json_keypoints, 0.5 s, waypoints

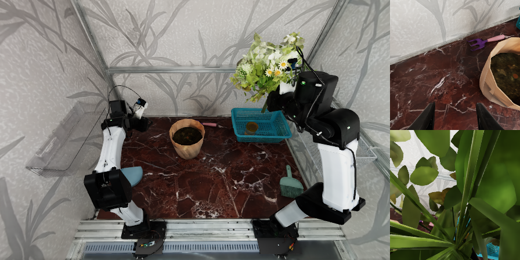R 335 -209 547, 96 4 -27, 8 -99 15, 16. L 450 314 275, 70 -35 -62, -45 -90 1, 46. Camera -126 64 882, 64 0 -76, -1 -100 -1
{"right": {"points": [219.9, -214.4, 578.9, 333.9, -191.8, 544.0, 336.9, -226.9, 549.2]}, "left": {"points": [365.9, 356.2, 349.6, 434.8, 284.1, 275.1, 464.4, 343.6, 274.5]}}

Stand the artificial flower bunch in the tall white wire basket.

{"right": {"points": [221.3, -316.0, 582.2, 326.8, -362.4, 547.4, 319.0, -380.0, 553.0]}, "left": {"points": [366.0, 356.2, 349.8, 434.9, 284.3, 275.0, 464.6, 343.7, 274.8]}}
